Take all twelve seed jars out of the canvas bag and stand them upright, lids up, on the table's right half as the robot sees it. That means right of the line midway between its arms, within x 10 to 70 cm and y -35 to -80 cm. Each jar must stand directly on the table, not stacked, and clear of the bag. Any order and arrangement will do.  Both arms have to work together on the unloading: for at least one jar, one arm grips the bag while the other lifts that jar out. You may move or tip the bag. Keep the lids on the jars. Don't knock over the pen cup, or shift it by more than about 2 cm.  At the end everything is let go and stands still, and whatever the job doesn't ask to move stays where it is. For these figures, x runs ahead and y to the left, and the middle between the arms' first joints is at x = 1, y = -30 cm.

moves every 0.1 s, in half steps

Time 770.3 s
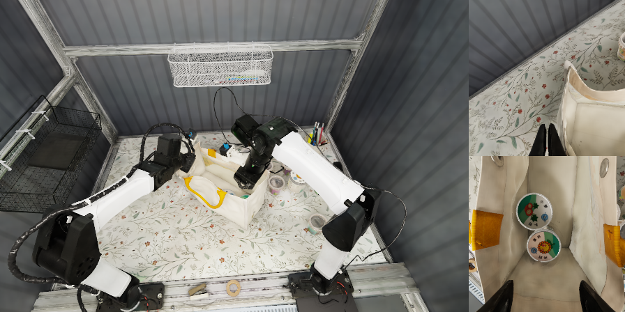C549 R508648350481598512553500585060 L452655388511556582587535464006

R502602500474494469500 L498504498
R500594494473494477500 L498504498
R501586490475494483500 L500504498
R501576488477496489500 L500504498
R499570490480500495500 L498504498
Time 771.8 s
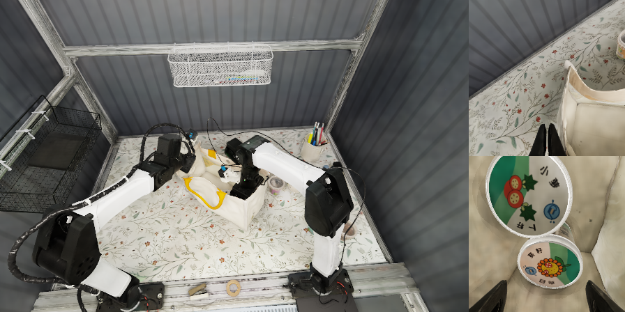C549 R508674348492599489554513583073 L452655388511557582586535464006

R506528496488506495500
R506522496490506495500
R506518496490506495500
R506516496490504495500
R506516496492504496500
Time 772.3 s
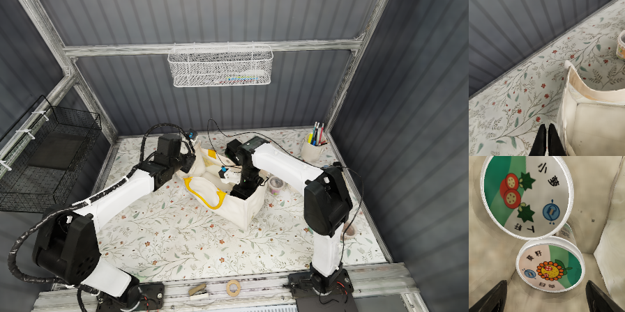C549 R508676347492599488554514583073 L452655388511557582586535464006

R506516496492504496500
R506514496492504496500
R504510496494502496500
R504504496
R502500496
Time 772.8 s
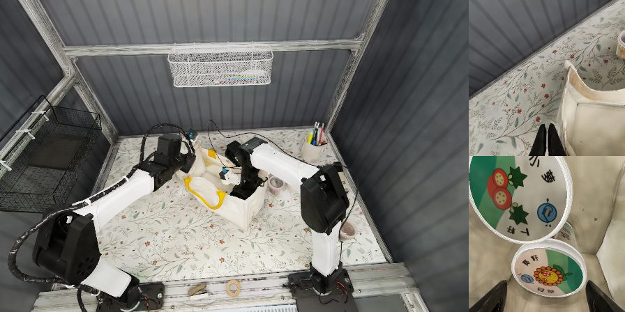C549 R509678347494599485556516581073 L452655388511557582586535464006

R502496498
hold
hold
hold
R498496502
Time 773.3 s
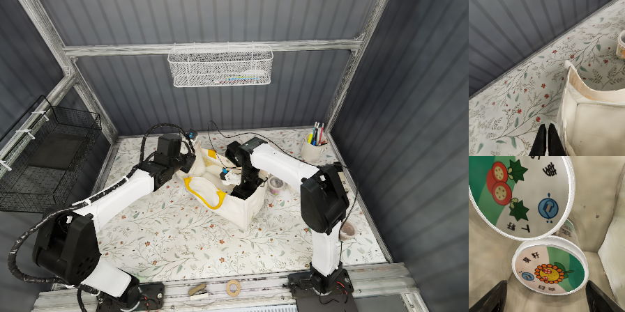C549 R509678347495599484556516581073 L452655388511557582586535464006

R498498502
R498498502
R498498502
R498498502
R498502502502502502509
R498508502502504502509
R498508502502502502515
R498506500500502500511
R500506498500502500506
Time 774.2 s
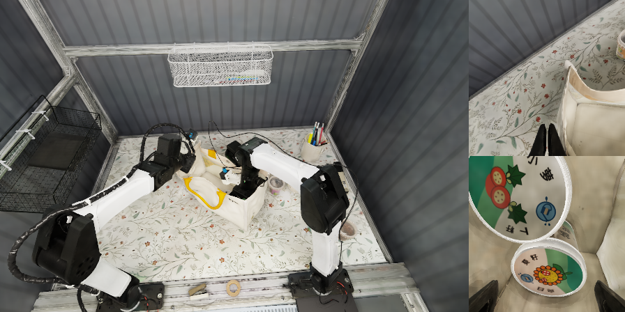C549 R509678347494599484557516581090 L452655388511557582586535463006

R500506496
R500506498
R500506498
R500516498500500502500
R498526498
R496530496500498506500
R496532494500496508500
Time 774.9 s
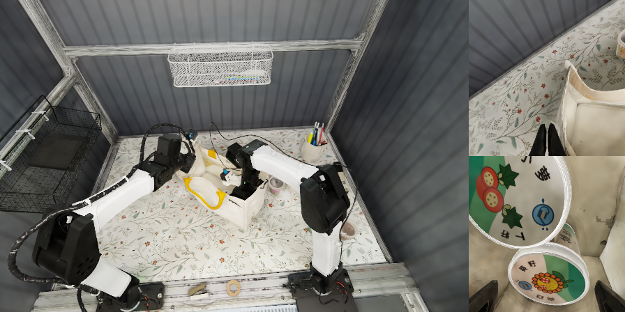C549 R509681347493598484558517579090 L452655388511557582586536463006

R498526496500494508500
R496518498502494508500
R494510504504494506500
R498512502504494504500
R502514498506492502500
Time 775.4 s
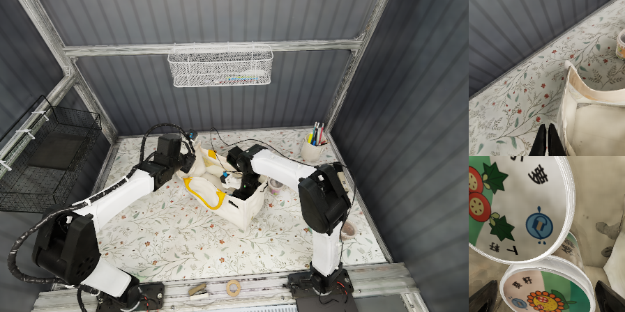C549 R508685347490598485557518580091 L453655388512557582586536463006

R506518494508492502500
R509514490504492500500
R513510489500492496500
R515506491498492494500
R515506489498492494500
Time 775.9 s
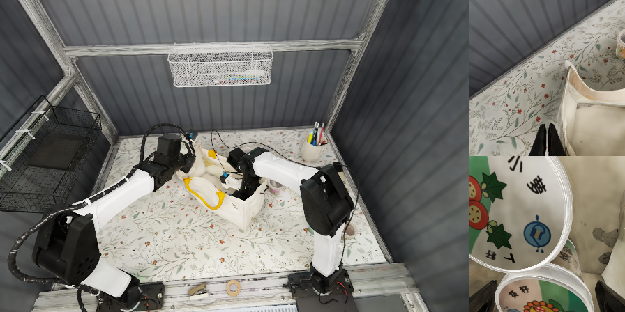C549 R507686348486598489556517581091 L453655388512557582586536463006

R515506489498494494500
R515506489498494494500
R515506489496494494500
R515504489496496494500
R513504489496498494500
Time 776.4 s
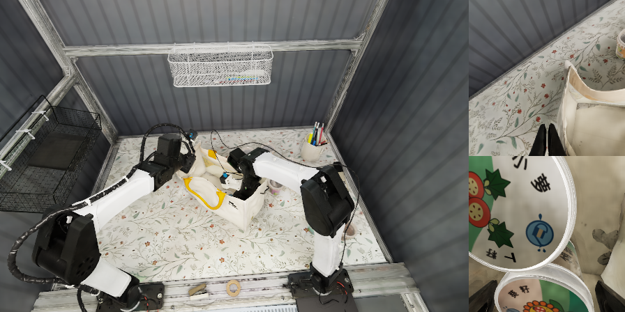C549 R507686348486598489554517582091 L453655388512557582586536463006

R513504491496498494500
R511504491496500494500
R510504493496500494500
R508504492496500496500
R506504494
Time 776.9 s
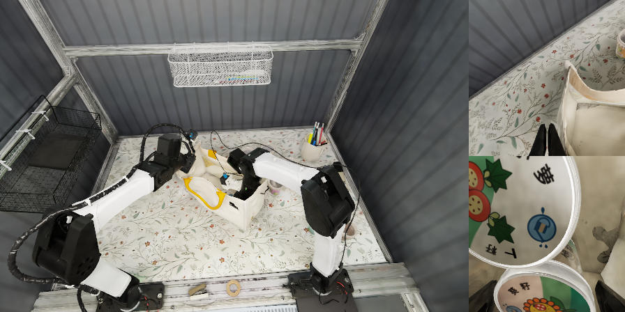C549 R508686347488599489554516583091 L453655388512557582586536463006

R506504494
R506504494
R504504494
R504504494
R504504494
R504504494
R504504494
R504504494
R504504494
R504504494
R504504494496500498494
R504504494496500498494
R502504494496500498489
R502504494496500498489
R502504494496500498489
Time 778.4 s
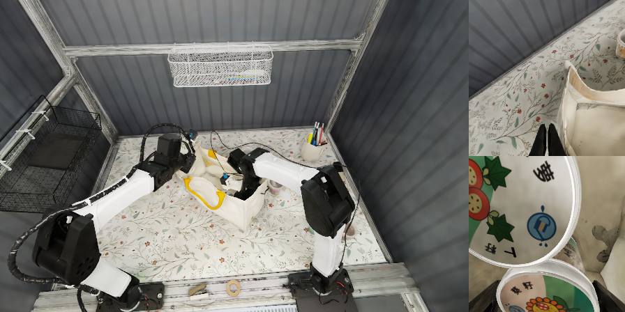C549 R508686347488599489554516583083 L453655388512557582586536463006

R504504496496500498494
R502504496498500498494
R502504496498500498494
R502504496498500498504
R504504496
R504504496
R502504496
R502504496
R502502496
R504502496
R504502496
R502502496
R502502496
R502502496
R504502496
R502490496496502500500
R498476496
R496460498494500504500
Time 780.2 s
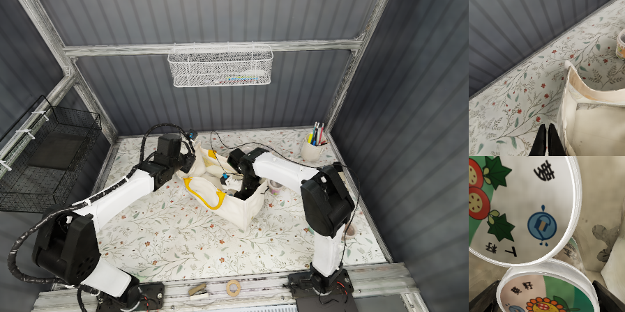C549 R508686347489599488554516583083 L453655388512557582586536463006

R490446499494500508500
R490432499493496510500
R490418499495494510500
R486406503499490512500
R484396507505488514500
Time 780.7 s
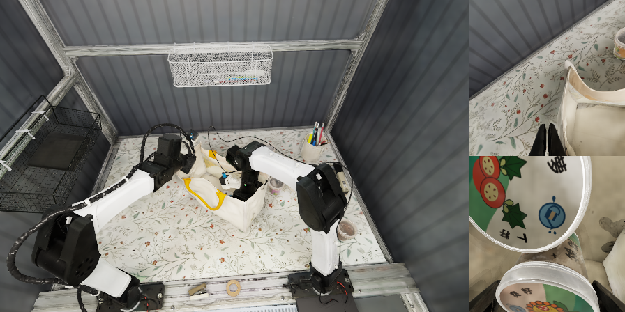C549 R509682345494597478552522582083 L453655387513557581585536462006

R479388513511488519500 L494500504
R473384517515490521500 L492500504500494498496
R471380522525496525500 L492500506500494498496
R467378526532498530500 L492500506500494500496
R468374534542500534500 L492500506500494500496
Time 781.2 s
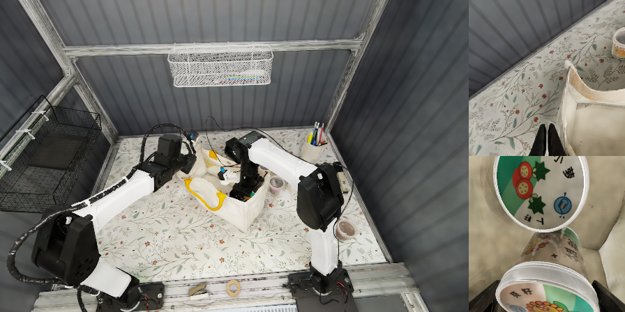C549 R509673345495597475551524583083 L454655387513557581585535461006

R468362540550502537500 L490500505500494500496
R470346540558504539500 L492500506500494500496
R470354538554502539500 L490500505500494500496
R472348539558502539500 L490500507
R470336536562502543500 L490500507
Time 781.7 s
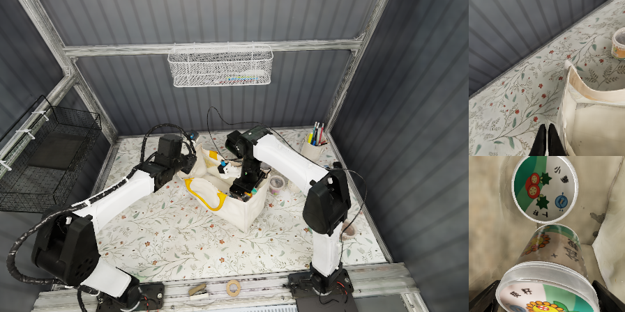C549 R508664345491598484551519584083 L454655387513557581585535462006

R470352538558502541500 L490500507
R470338536562506545500 L490500507
R470358532554506541500 L490500507
R473346521554508547500 L490500507
R473358519548506545500 L490500507
